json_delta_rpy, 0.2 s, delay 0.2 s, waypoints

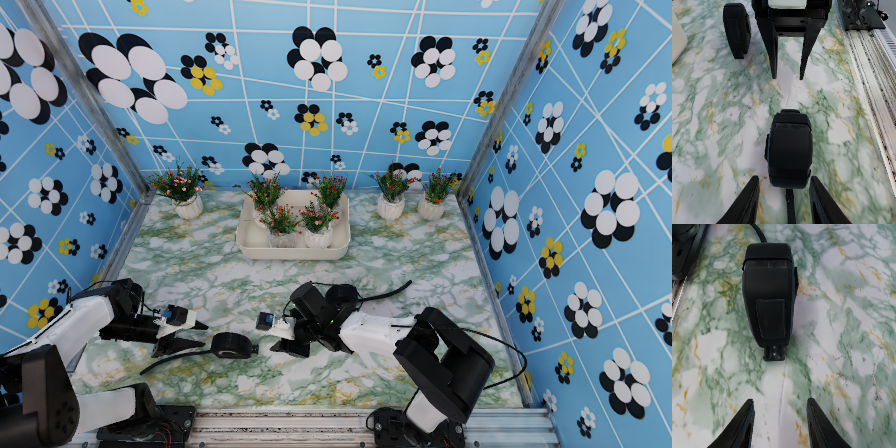R 175 34 58, 0 74 -68, 100 0 1, 38. L 165 205 105, 8 -84 -54, -100 -8 -2, 37. Camera -101 -96 873, 62 -1 -78, 2 -100 3

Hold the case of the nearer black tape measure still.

{"right": {"position": {"x": -2.5, "y": -0.3, "z": -2.4}, "rotation": {"roll": -0.3, "pitch": 0.8, "yaw": -0.1}}, "left": {"position": {"x": -3.0, "y": -1.8, "z": 1.7}, "rotation": {"roll": -0.9, "pitch": 1.6, "yaw": 1.1}, "grip": 0.41}}
